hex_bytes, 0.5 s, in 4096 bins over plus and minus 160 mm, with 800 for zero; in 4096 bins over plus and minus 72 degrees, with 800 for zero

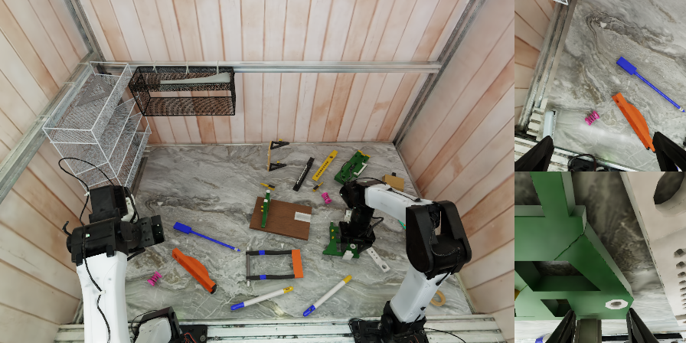R 310 860 371, -3 95 -30, 99 0 -12, 48. L -302 655 318, -14 89 44, 95 -1 31, 94. Camera 887, 0 78 63, 100 0 0

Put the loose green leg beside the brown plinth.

7FC8027EC7FF804800D37800800800800800800000
